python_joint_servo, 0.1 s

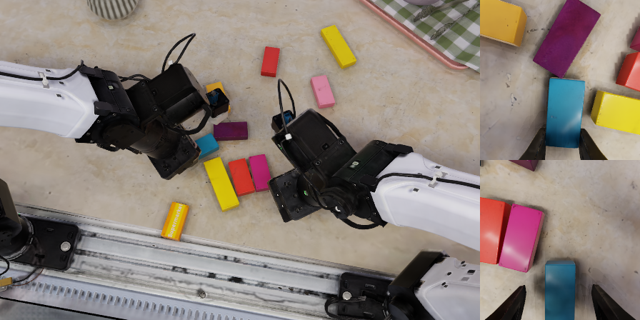R joints 54 72 28 -27 4 15, 158 -122 27, 28 22 -93, 59 -80 -1, 65. L joints -52 88 40 -22 -2 -7, 187 69 20, 24 -25 -94, -72 -70 0, 29. Camera -111 -66 717, 40 6 -92, 17 -99 1
right.servo_j([0.936, 1.253, 0.486, -0.468, 0.072, 0.270])
right.gripper.move(0.065)
left.servo_j([-0.916, 1.544, 0.692, -0.383, -0.038, -0.130])
left.gripper.move(0.029)

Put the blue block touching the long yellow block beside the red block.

right.servo_j([0.931, 1.291, 0.480, -0.439, 0.068, 0.264])
right.gripper.move(0.066)
left.servo_j([-0.916, 1.417, 0.670, -0.405, -0.038, -0.130])
left.gripper.move(0.018)
